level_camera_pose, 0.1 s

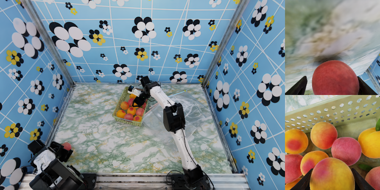R -53 828 605, -58 81 7, 39 20 90, 61. L -471 865 287, -4 85 52, -90 -25 35, 82. Camera 904, 0 77 63, 100 0 0
R487707401442581507539520590061 L382716322496585552410475535082

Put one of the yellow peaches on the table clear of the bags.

R487706401442582506539521590056
